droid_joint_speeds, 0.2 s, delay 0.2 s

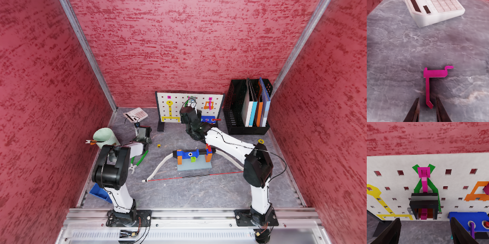R joints 44 116 99 -10 41 20, 483 11 256, 94 0 -33, -1 -100 -2, 65. L joints -7 103 50 5 -22 -22, 433 316 45, 66 30 -69, 40 -92 -1, 23. Camera -111 64 879, 63 -2 -77, -1 -100 2

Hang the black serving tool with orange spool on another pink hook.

[-0.01, 0.01, 0.03, -0.05, -0.04, 0.03, 0.33, 0.00, 0.00, 0.00, 0.00, 0.00, 0.00, 0.76]
